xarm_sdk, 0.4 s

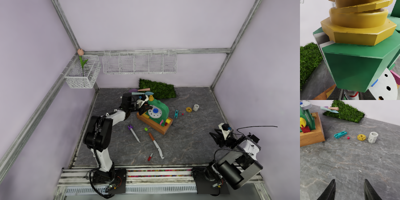R 220 -363 130, 79 45 -42, 50 -87 0, 42. L 409 50 172, 27 -93 -26, -96 -29 1, 20. Camera -113 59 888, 63 -1 -78, -2 -100 0
right.set_servo_cartesian([219.5, -362.9, 130.3, 179.4, -65.3, 30.6])
right.set_gripper_position(394)
left.set_servo_cartesian([409.2, 49.6, 172.2, 177.9, -75.1, -71.4])
left.set_gripper_position(190)

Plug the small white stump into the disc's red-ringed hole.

right.set_servo_cartesian([219.4, -362.9, 130.0, 179.5, -65.4, 30.6])
right.set_gripper_position(398)
left.set_servo_cartesian([406.7, 51.0, 164.4, 179.5, -74.7, -73.3])
left.set_gripper_position(160)
